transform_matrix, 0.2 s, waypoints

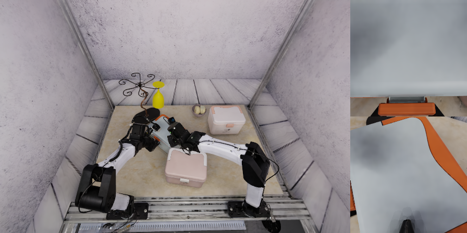R 354 77 170, 64 33 -69, 45 -90 -1, 0. L 347 181 122, 51 -45 -74, -66 -75 0, 43. Camera -121 75 900, 65 -2 -76, -2 -100 1
right matrix: 0.623 0.445 0.643 0.354 0.298 -0.895 0.331 0.077 0.723 -0.014 -0.690 0.170; gripper: 0.000
left matrix: 0.552 -0.661 0.508 0.347 -0.488 -0.751 -0.446 0.181 0.676 -0.002 -0.737 0.122; gripper: 0.043

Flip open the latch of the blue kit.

right matrix: 0.643 0.438 0.628 0.351 0.318 -0.899 0.301 0.071 0.696 0.006 -0.718 0.161
left matrix: 0.378 -0.671 0.638 0.354 -0.375 -0.741 -0.557 0.177 0.847 -0.029 -0.532 0.144; gripper: 0.039
